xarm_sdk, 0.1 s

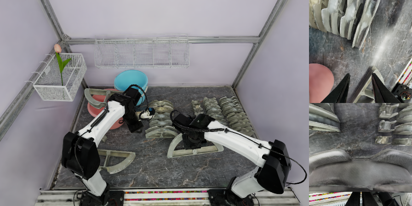R 211 -137 137, 20 -17 -96, 4 -98 18, 5. L 300 140 153, 7 -23 -97, -92 -39 3, 46. Camera -122 62 864, 64 -1 -77, -1 -100 0
right.set_servo_cartesian([211.1, -137.0, 136.9, 169.3, -10.9, 4.7])
right.set_gripper_position(43)
left.set_servo_cartesian([299.8, 139.9, 153.0, 178.2, -13.9, -66.4])
left.set_gripper_position(425)

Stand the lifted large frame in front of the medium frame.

right.set_servo_cartesian([242.0, -114.9, 172.5, 168.0, -29.6, 3.8])
right.set_gripper_position(0)
left.set_servo_cartesian([281.7, 174.6, 150.4, 179.0, -9.6, -56.1])
left.set_gripper_position(426)
